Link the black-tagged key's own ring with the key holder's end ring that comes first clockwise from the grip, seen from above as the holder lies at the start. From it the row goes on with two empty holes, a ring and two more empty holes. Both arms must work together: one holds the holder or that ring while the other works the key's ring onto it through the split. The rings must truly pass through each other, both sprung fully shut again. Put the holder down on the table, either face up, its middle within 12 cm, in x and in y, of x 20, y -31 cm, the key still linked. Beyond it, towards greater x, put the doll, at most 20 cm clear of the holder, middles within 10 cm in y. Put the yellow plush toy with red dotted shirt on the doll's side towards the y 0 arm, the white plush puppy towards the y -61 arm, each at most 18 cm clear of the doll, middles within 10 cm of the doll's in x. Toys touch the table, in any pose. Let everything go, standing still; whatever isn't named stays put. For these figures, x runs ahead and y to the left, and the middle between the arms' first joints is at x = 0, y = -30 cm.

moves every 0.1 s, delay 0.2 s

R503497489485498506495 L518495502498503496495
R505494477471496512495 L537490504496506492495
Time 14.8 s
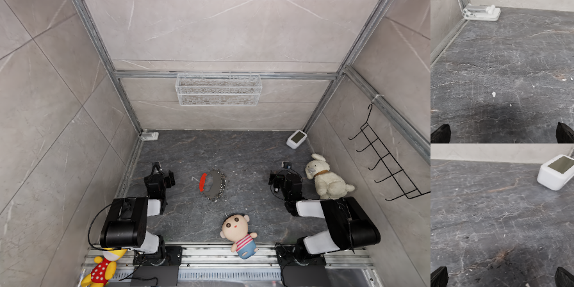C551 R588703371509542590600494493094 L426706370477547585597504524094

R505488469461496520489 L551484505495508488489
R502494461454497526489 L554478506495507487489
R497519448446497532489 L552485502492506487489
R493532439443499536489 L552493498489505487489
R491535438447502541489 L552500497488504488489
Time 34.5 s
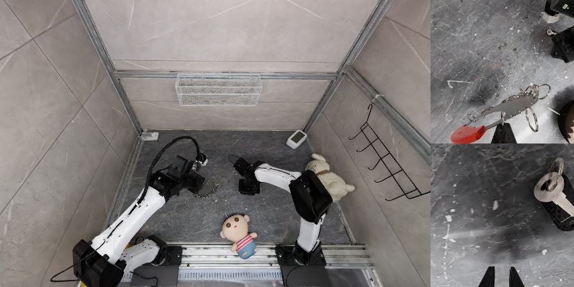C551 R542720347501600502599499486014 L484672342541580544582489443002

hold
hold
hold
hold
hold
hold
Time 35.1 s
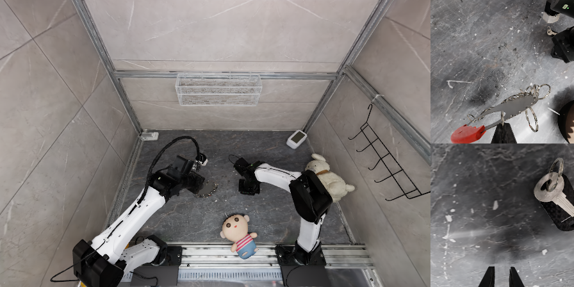C551 R542720347501600502599499486014 L484672342541580544582489443002

hold
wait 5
R505492511496503501500
R511485522491506502500
R516484530486508502500
R522492525482509501500
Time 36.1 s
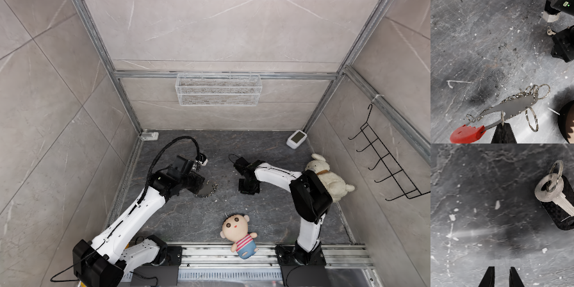C551 R542716351499600502599501485014 L484672342541580544582489443002

R520502505482505499500
R516507496482503499500
R513509495483503500500
R511509501485503500500
R510509499488503500500
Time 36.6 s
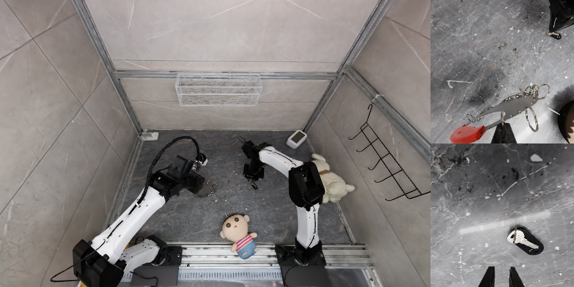C551 R548713363496599489597501475014 L484672342541580544582489443002

R510509497489502500500
R508509496490502500500
R506509498491502500500
R508510499491502500500
R508510498491502500500
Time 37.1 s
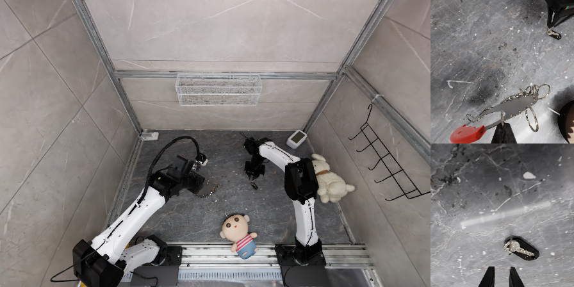C551 R550714366494598482596501471014 L484672342541580544582489443002

R508510498491502500500
R507510497491502500500
R505509494492502499500
R504508492493501499500
R503507491494501499500
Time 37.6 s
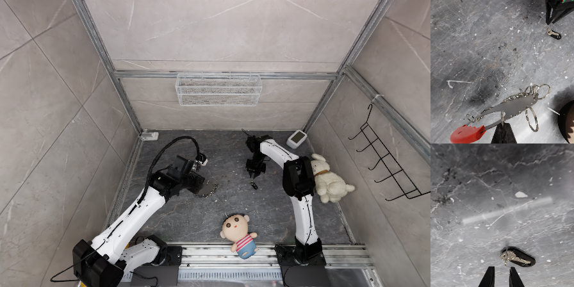C551 R552715369493597478595500469014 L484672342541580544582489443002

R502507492495501499500
R502507493495501499500
R502507494496501499500
R502505495497501499500
R502502498
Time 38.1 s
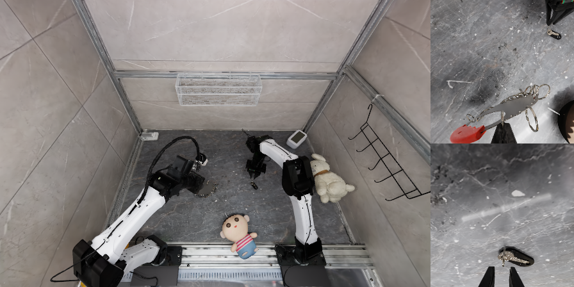C551 R553716367493596474595498469014 L484672342541580544582489443002

R501501498
hold
hold
hold
hold
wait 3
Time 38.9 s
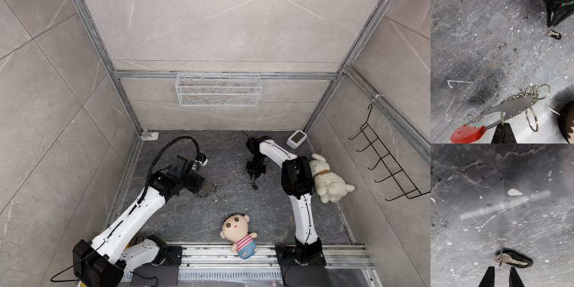C551 R553717366494596473595498469014 L484672342541580544582489443002

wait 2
R500501501
R499502500
R499504500
R498504501
R497504502
R497504502
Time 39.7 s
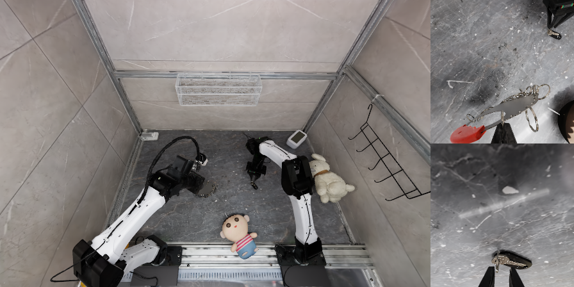C551 R553718365494596472595497468014 L484672342541580544582489443002

R497503502
R497502502
R497500503
R497500503
R497500502
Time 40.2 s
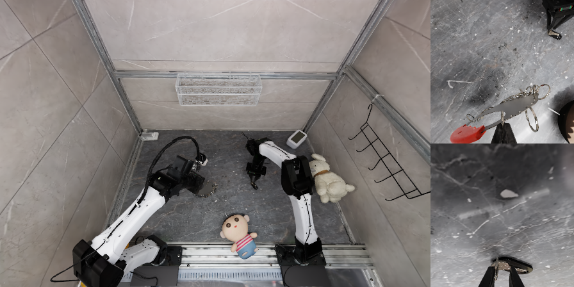C551 R553719365494596472595497468014 L484672342541580544582489443002

R497499502
R498499502
R499499502
hold
hold
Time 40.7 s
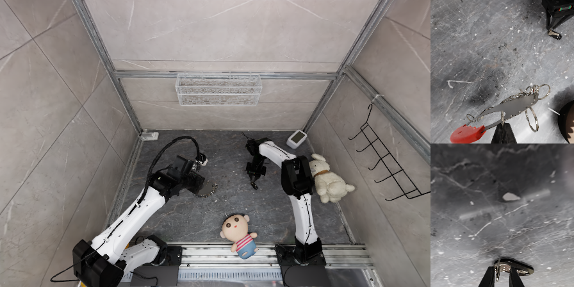C551 R553719366494596473595497468014 L484672342541580544582489443002

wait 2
R499498501
R498498502
R498498501500499501495
R498498501500499501495
R498498501500499500494
R498498502500499500495
R498498502500499500495
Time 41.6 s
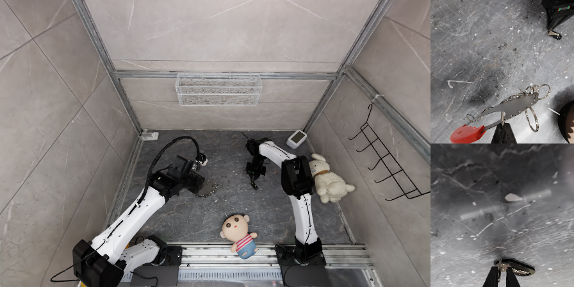C551 R553719366493596473595498468005 L484672342541580544582489443002

hold
R500501497
R501502496
R501502497499500500505
R500502499
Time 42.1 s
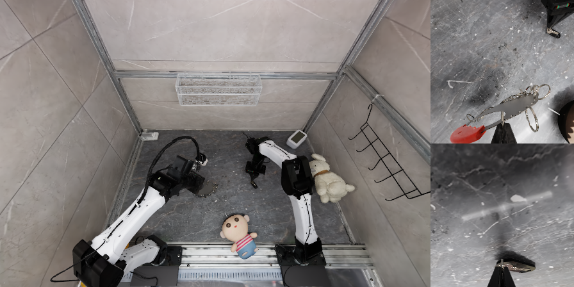C551 R552718367493596474595498468003 L484672342541580544582489443002

R500502499
R500502499
hold
hold
hold
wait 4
